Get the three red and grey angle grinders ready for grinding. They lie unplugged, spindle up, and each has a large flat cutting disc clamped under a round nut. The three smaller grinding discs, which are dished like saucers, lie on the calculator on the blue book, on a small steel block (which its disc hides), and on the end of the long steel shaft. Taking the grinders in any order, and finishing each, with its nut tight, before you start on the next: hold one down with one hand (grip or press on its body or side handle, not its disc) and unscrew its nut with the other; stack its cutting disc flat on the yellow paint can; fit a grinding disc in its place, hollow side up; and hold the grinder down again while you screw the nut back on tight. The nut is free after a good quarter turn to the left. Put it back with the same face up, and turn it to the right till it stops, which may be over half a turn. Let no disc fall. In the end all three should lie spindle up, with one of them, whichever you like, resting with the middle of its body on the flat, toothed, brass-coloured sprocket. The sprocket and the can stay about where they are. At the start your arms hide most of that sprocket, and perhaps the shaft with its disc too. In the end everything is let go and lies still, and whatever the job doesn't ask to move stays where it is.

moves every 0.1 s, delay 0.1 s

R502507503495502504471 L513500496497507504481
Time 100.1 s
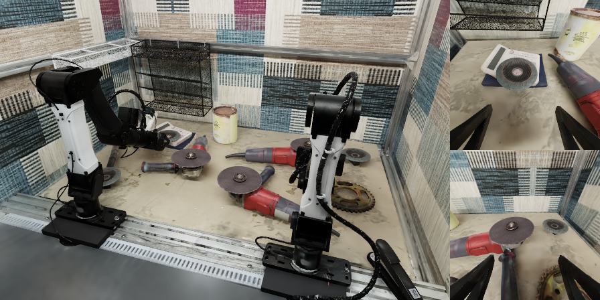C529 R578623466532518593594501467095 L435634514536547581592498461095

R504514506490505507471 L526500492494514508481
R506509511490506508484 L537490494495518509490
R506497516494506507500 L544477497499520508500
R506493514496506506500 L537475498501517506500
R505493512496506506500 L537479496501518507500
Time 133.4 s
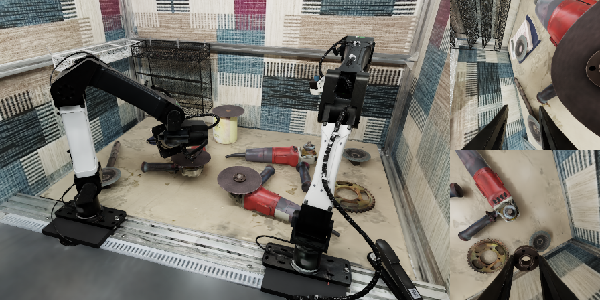C529 R593600489494594534564477573037 L446618476465550579536585462046

L447508466495488504500
L446509466495487505500
L446509466495486505500
L446512466495484507500
L446514465495483507500
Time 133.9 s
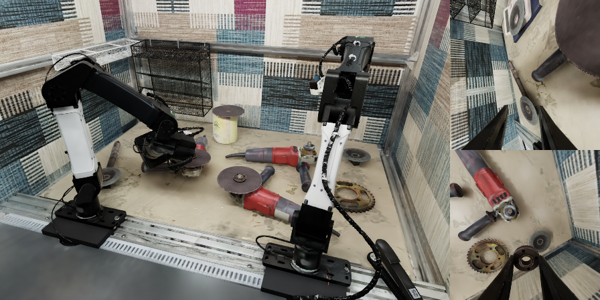C529 R593600489494594534564477573037 L433623465456555571544582464046

L456509473496486508500
L458510475496487510500
L461510476496487513500
L460512475495488515500
L466506481495491515500
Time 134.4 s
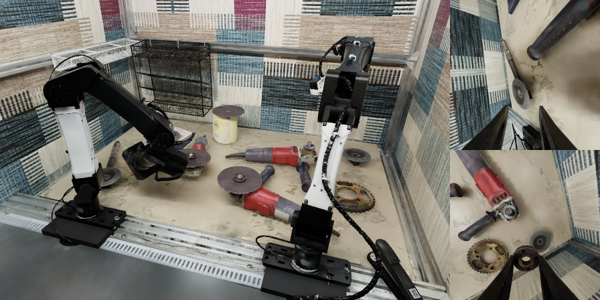C529 R593600489494594534564477573037 L425631456445557561550581469046

L469503484496493514500
L471502486496494515500
L471503487496495517500
L473502488496495516500
L476500490497496514500
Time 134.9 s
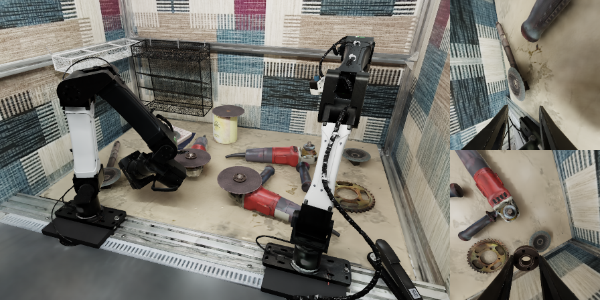C529 R593600489494594534564477573037 L421635453437556555547583470046

L478499491497497512500
L479499492498498512500
L480497493498498512500
L481495496498498512500
L482493499499498511500
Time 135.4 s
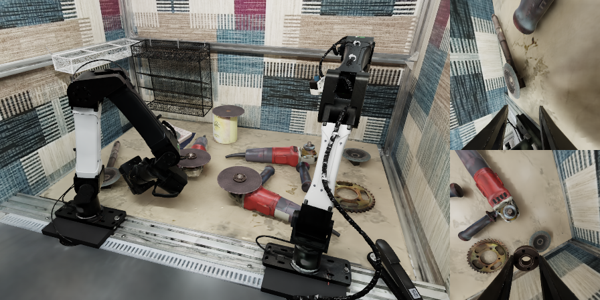C529 R593600489494594534564477573037 L421638451435555552548583471046

L482491499499499511500
L482490499499499511500
L482489498499500511500
L482489498499500511500
L482489498498500511500
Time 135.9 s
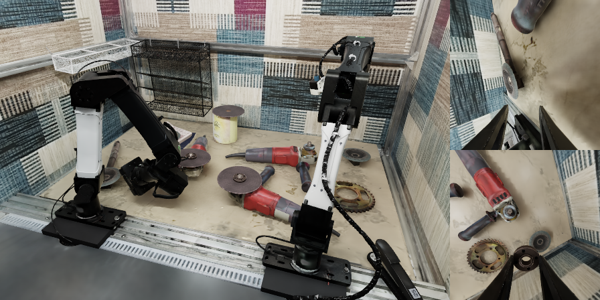C529 R593600489494594534564477573037 L421639451435555552548583472046

L482488498498500511500
L482489498498500511500
L484489498498500511500
L487490499499500509500
L492493499499500506500
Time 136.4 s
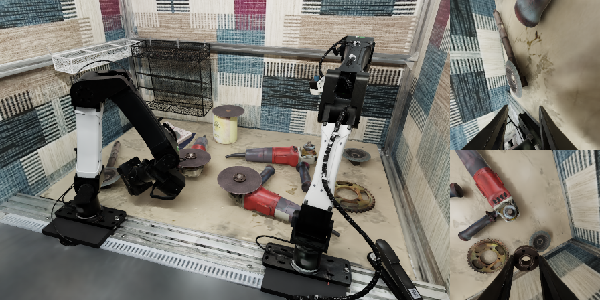C529 R593600489494594534564477573037 L418637451431551552543586472046

L495495500499501504500
L498498500
hold
hold
hold
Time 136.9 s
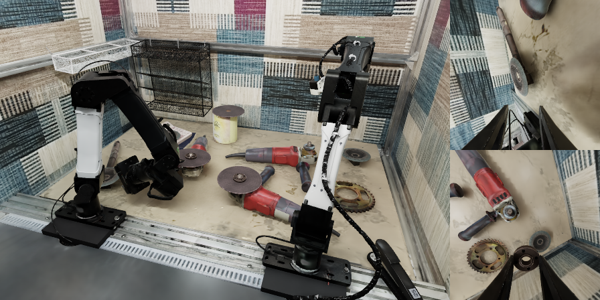C529 R593600489494594534564477573037 L416636451429549551540587471046

hold
L494509508504502502500
L487518516508503504500
L485522519509503504500
L491523519510503500500
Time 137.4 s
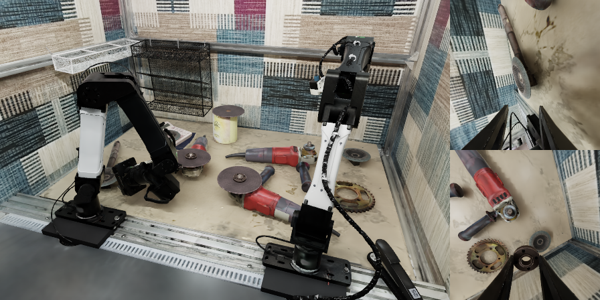C529 R593600489494594534564477573037 L410639453425540553530591473046

L503519512508502494500
L508515506505500492500
L510510503504499492500
L508508502503499493500
L507506502503499494500
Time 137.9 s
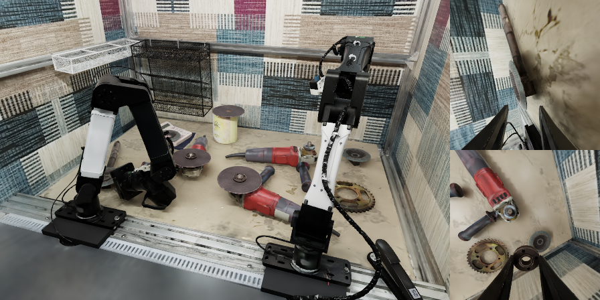C529 R593600489494594534564477573037 L410642455426539555530592475046

L507506502503499494500
L506506502503499494500
L506506502503499494500
L500502508503501495500
L492498514504502496500
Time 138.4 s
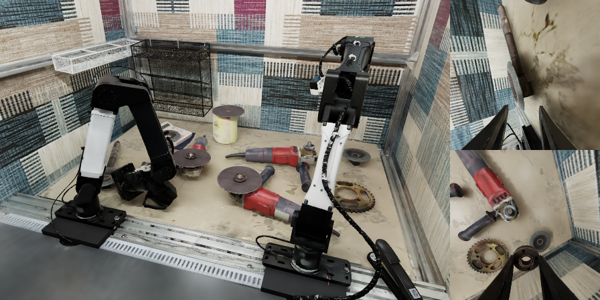C529 R593600489494594534564477573037 L410643456427541555533591477046

L486496516503503498500
L486496516501504499500
L492498512500505500485
L499499510500505499485
L502501505499504500477
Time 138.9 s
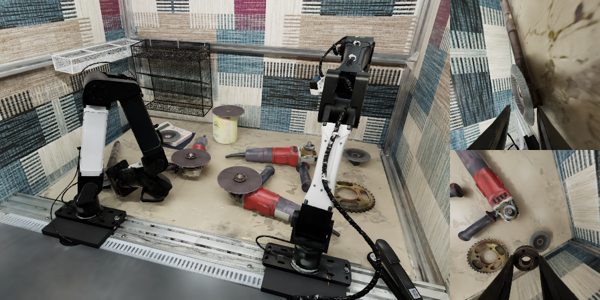C529 R593600489494594534564477573037 L405642460427541555536591479032

L503503501498501500485
L503495499497501501475
L503487498497502502482
L503483496497502503490
L503482495498501501491
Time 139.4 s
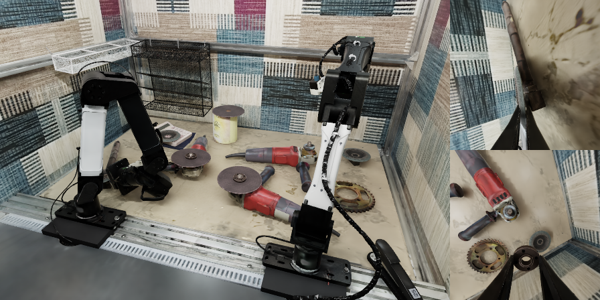C529 R593600489494594534564477573037 L405640460427540555534592478008

L503485496498501501492
L499485495498500502492
L494482494498501502492
L491478493499502501492
L492474494498505505493
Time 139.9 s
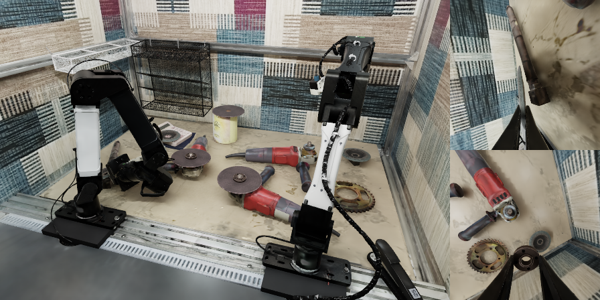C529 R593600489494594534564477573037 L406636459429542557536591478008

L492472495496507511492
L493472496495508516493
L495471498495509517493
L511468507497513515493
L526464516498516514493
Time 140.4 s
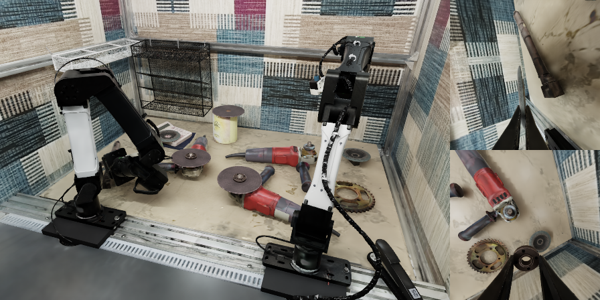C529 R593600489494594534564477573037 L406628458430537561525593472008

L536464521499518511493
L539466522499519510493
L537469520499519511493
L539472518499518509493
L541475517500518508493
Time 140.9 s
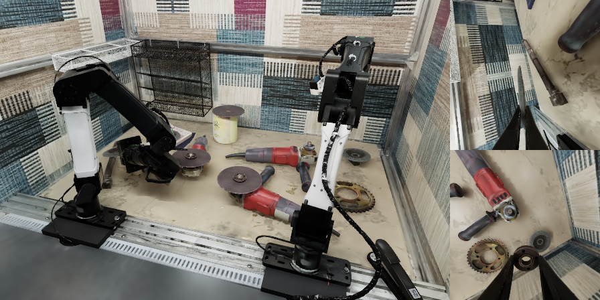C529 R593600489494594534564477573037 L420619466440534572517594470008

L543477517500518506493
L544480516500517504493
L547482515500516501493
L546486514501515499493
L548488513502515498493
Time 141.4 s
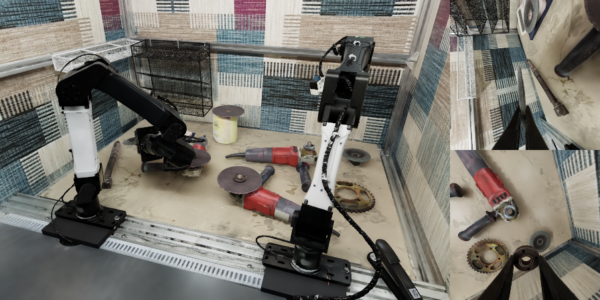C529 R593600489494594534564477573037 L436613471452536580513593466008

L550489513502515497493
L547489511503514496493
L549489511503513495493
L551488511504513495493
L548488510504512495493
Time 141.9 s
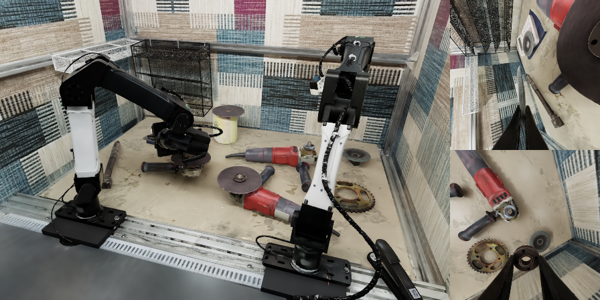C529 R593600489494594534564477573037 L451611474464540584513592463008

L550487510505512495493
L552486509506513495493
L548485509506511495493
L550484508506511495493
L553483508507511496493
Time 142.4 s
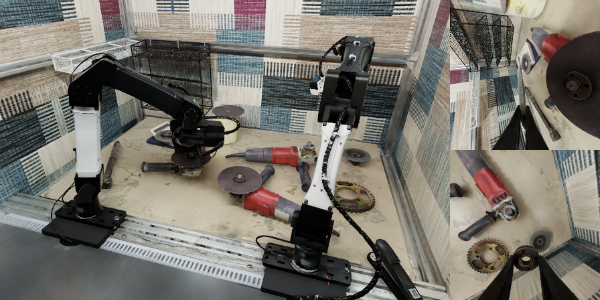C529 R593600489494594534564477573037 L465611477475541588513591461008

L550483507507511496493
L552484506507511496493
L553483506507511496493
L552482506507510495493
L554483505506510495493
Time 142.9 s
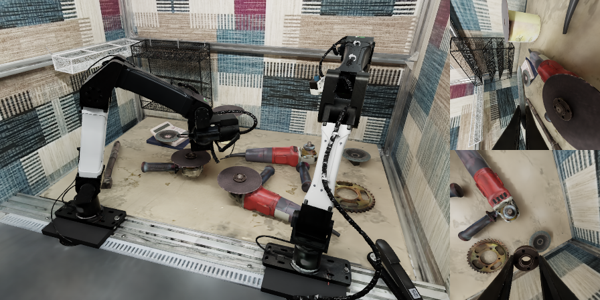C529 R593600489494594534564477573037 L482610479485541590508591460008

L555483504506510495493
L555484503505510495493
L556485502505510494493
L557485501504511494493
L557485501503511493493
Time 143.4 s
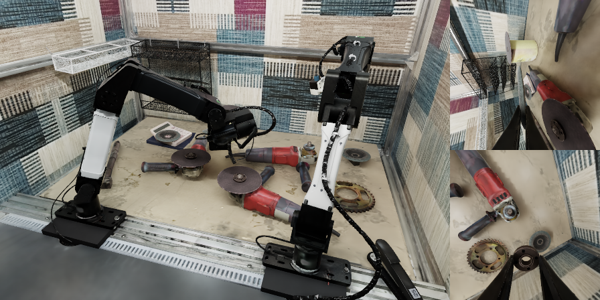C529 R593600489494594534564477573037 L498610481494539592502592461008

L559484500502512492493
L561482500502512490493
L559482499502512490493
L560479499502513489493
L560477499503514489493
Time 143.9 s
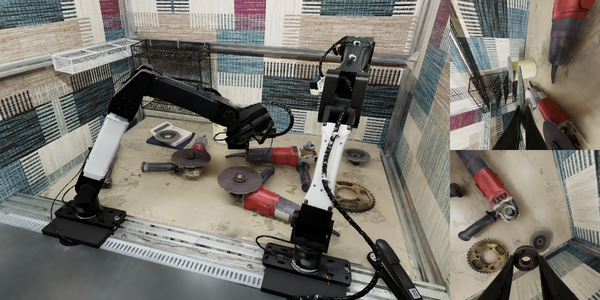C529 R593600489494594534564477573037 L515610482505540592498592461008

L557474499503513488493
L559471501504514487493
L560468502504515486493
L557468502505514486493
L557466503506515485493
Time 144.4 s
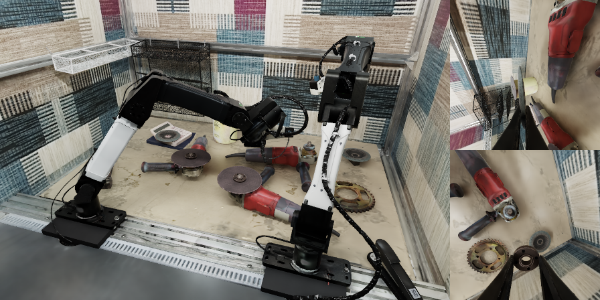C529 R593600489494594534564477573037 L531609483519539590495592462008

L559465505507516485493
L556464505507515484493
L558465506507516484493
L558466508508517484493
L555467507508516484493
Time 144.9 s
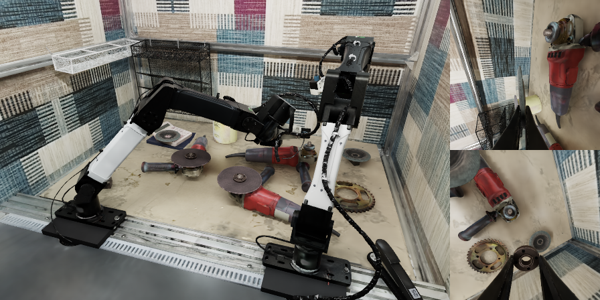C529 R593600489494594534564477573037 L548609485535535587492594466008

L553475505508516485493
L552482503508516486493
L550484501508516486493
L544486500508514486493
L536483500507512486493
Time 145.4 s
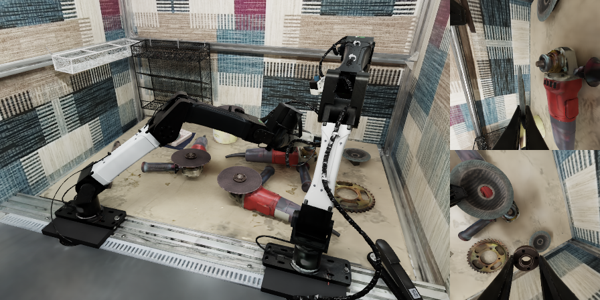C529 R593600489494594534564477573037 L562619487548533581485594470008

L532476500506510485493
L528469501506509484493
L526465501506508483493
L523466500505507484493
L521468499505506485493
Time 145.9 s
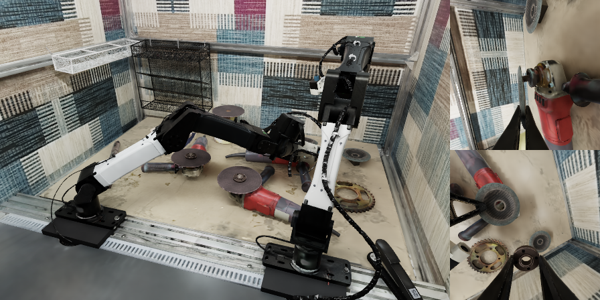C529 R593600489494594534564477573037 L567624488553532578483595473008

L519471498504505486493
L518473498504505487493
L518476498504505487493
L517477498504505488493
L515477497504505488493
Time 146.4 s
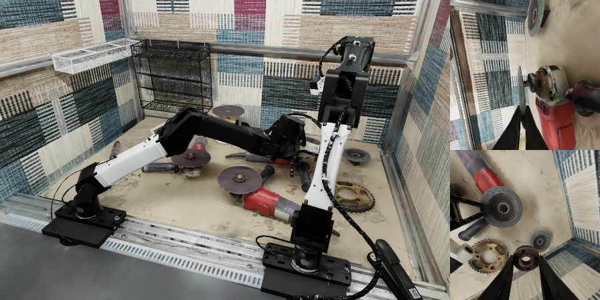C529 R593600489494594534564477573037 L569625488555530578485595474008

L514476497503505489493
L513476497503504489493
L513476497503504489493
L513476497503504489493
L513476497503504489493
L512476497503504490493
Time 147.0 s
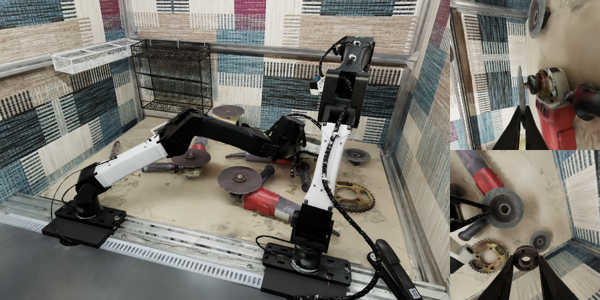C529 R593600489494594534564477573037 L570625488556529577486596475008

L509476498503503490493
L507476499502501491493
L505478500502500492493
L503482501502499493493
L501488502501499496493
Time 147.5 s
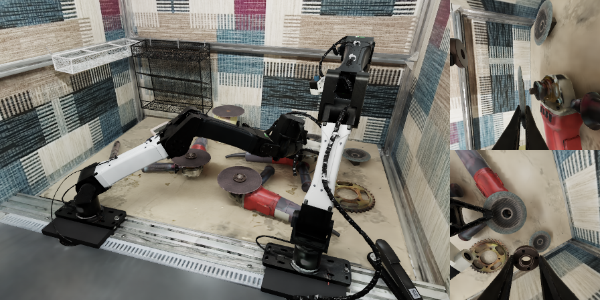C529 R593600489494594534564477573038 L573620487560524576492597477008

L499495501
L499498501
L499498500
L498498501
L498499501
L498499501
hold
L498504503
L498509505
L498513506499499502493
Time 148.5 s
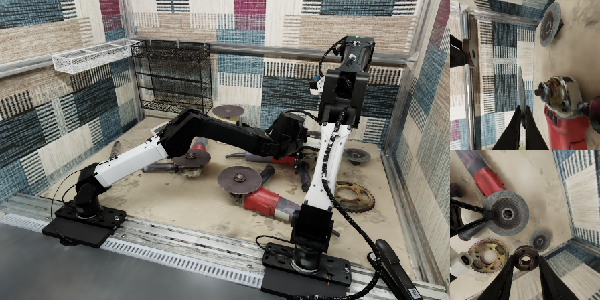C529 R593600489494594534564477573038 L573619488560522577493597477008

L498518506
L498518506
L499517505
L499515503
L500513502
L500512501
L500512502
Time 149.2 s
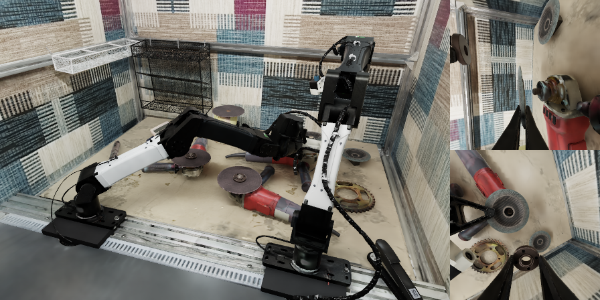C529 R593600489494594534564477573038 L572621489560523577492597477008

L500511502
L500507501
L500507501500500501493
L501507500499500502493
L501509499
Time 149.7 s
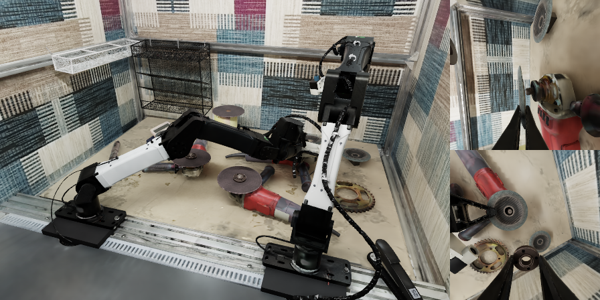C529 R593600489494594534564477573038 L572625489559524577491597476008

L501510499499500504493
L499509498499500504493
L499508498499500504493
L499509498499501503493
L500507498499501502493
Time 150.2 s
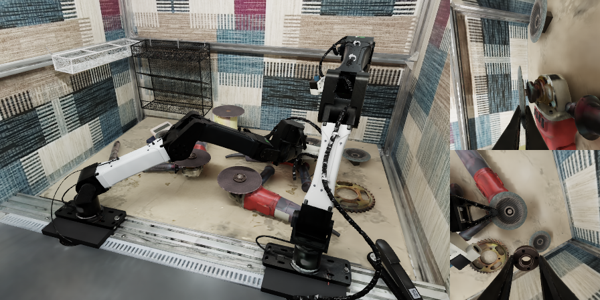C529 R593600489494594534564477573038 L573627489559525577489597476008

L502505499500500500493
L502505498
L502504498
hold
L501499498
L501498498
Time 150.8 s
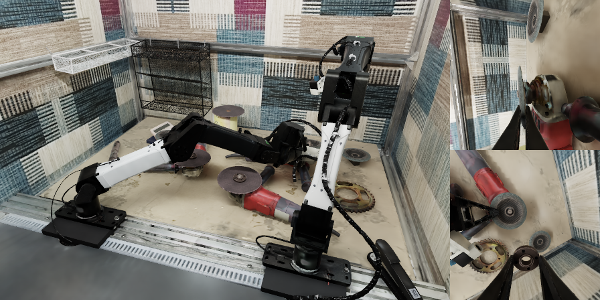C529 R593600489494594534564477573038 L573629489559526577489596476008

L501498499
L501498499
hold
hold
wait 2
R492510507498499501490 L498487499500500499531
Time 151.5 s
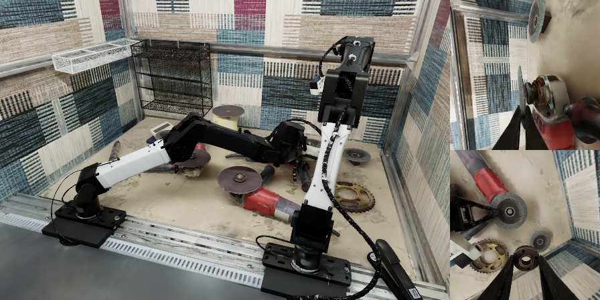C529 R593600489494594534564477573038 L573628489559525577490597476008

R484521513496497502490 L497473499500500497531
R486521513496498502490 L496472499500500497523
R481533515493497503490 L496473499
R481542515491497503490 L496474499
R480547515490497504490 L496475498
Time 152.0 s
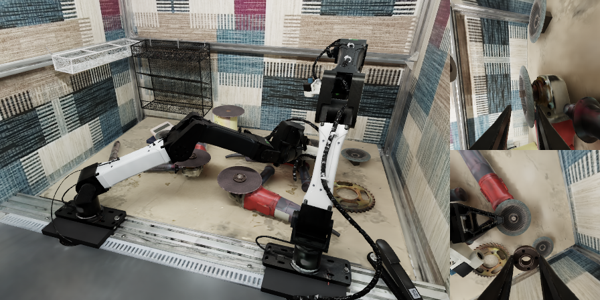C529 R587605492491595530562482577038 L573627489559525577490597476037

R485539512492498503490 L496477499
R484541509491498503490 L494478490500502500500
R482543508491498503490 L492479483500503502500
R483542507490498503490 L493478481500503502500
R485538503490498503490 L492479476500504502500
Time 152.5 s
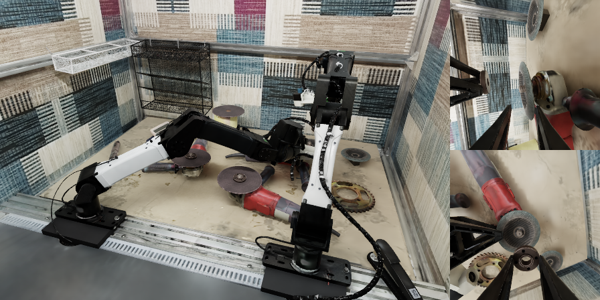C529 R580615496487597522558489581038 L570626488558527576487596475037

R490529499492499502490 L489484472499504504500
R497507498497501500490 L485489469496506506500
R501491499501501499490 L484487468494507505500
R501490500 L479490481487505504539
R501490500 L475496494482504504539
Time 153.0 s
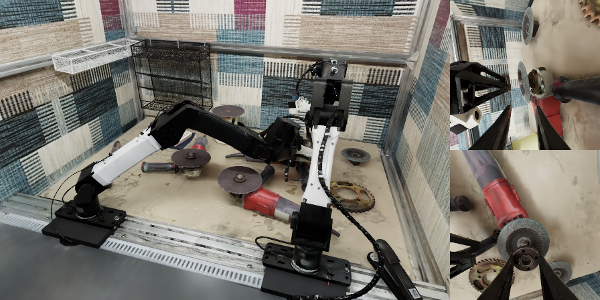C529 R578620496485597519557493582038 L565624479560534572481594472055

R500492499 L468500506477502504521
R500494498 L460505512473501505500
R500495497 L454507516471500506500
R500495497 L454506514470500505500
R500496498 L456507507470501504500
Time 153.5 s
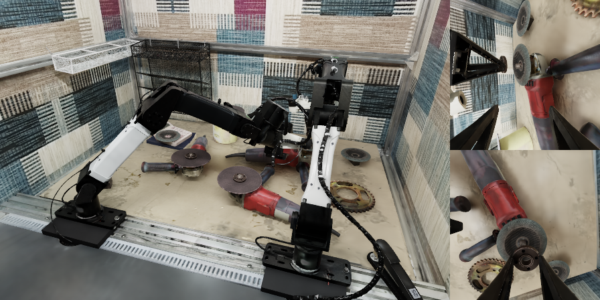C529 R578619496485597519557492582038 L552622486559553561481583447076

R500496499 L459509501469502503500
R501497499 L460513498469502503500
R501498499 L460515497469502502500
R500498500 L460517496469502502500
L459517496469502502500
